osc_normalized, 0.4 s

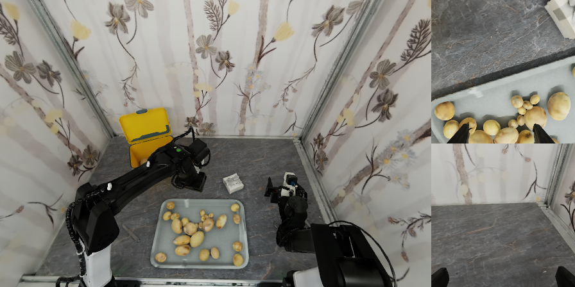R 366 -327 131, 98 -10 -15, -10 -100 1, 95. L 327 33 144, 12 -13 -98, -29 -95 9, 57. Camera -44 -50 803, 68 0 -73, 1 -100 1

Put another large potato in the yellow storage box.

[0.000, 0.000, 0.000, 0.000, 0.000, 0.000, -1.00, -0.238, -0.244, -0.016, 0.078, 0.044, -0.330, -0.22]
